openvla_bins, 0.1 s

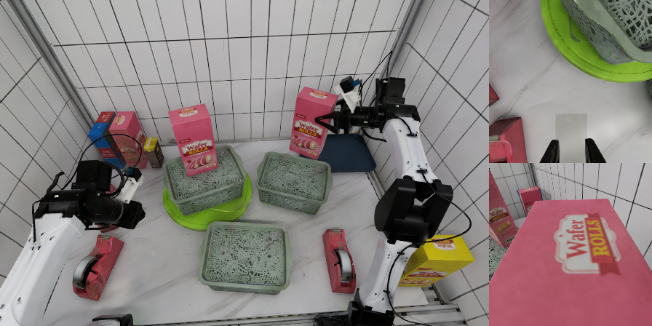R 239 -148 777, -83 -16 54, 51 -63 59, 61. L -296 143 704, 16 27 95, 96 17 -21, 22. Camera 818, -2 -66 -75

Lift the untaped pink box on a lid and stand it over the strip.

130 127 129 129 130 130 139 135 125 127 129 129 129 44
